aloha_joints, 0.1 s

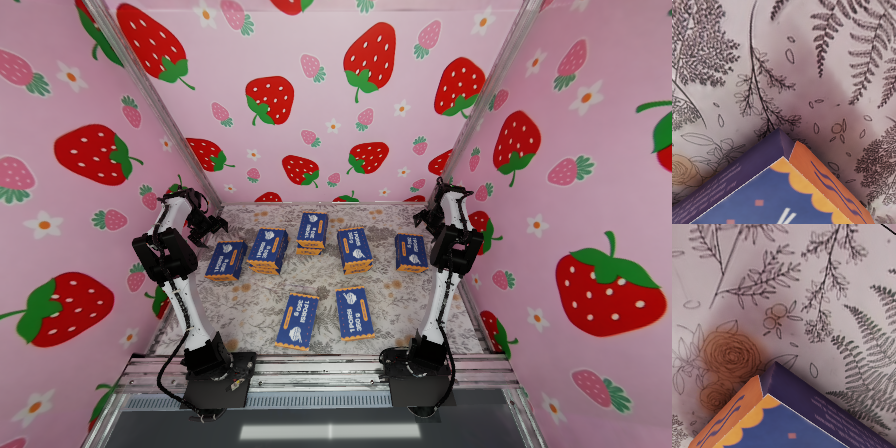R joints -18 142 135 -82 -3 41, 463 -449 86, 5 4 -100, -86 -51 -6, 95. L joints 20 136 126 -77 4 -33, 446 456 88, 7 -5 -100, 80 -60 9, 94. Camera -73 -51 800, 64 -1 -77, -1 -100 0
[0.345, 2.378, 2.198, -1.341, 0.068, -0.579, 0.99, -0.311, 2.473, 2.358, -1.424, -0.047, 0.718, 0.99]

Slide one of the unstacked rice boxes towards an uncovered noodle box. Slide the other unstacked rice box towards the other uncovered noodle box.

[0.367, 2.461, 2.301, -1.400, -0.005, -0.674, 1.00, -0.320, 2.549, 2.443, -1.463, -0.004, 0.834, 1.00]
